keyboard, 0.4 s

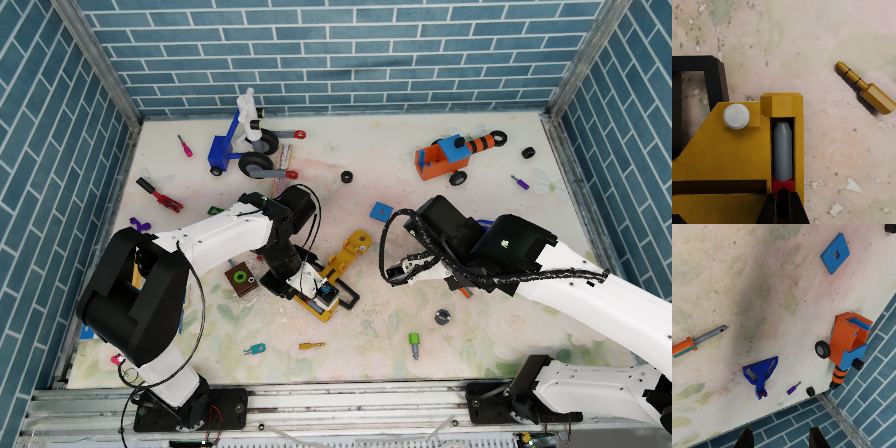R 192 648 337, 10 81 57, -36 -50 78, 31. L -74 785 304, 27 94 -23, -63 -1 -78, 8. Camera 833, -1 86 51, 100 1 0

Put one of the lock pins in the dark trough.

L> d10 r1 s8 k1 x8
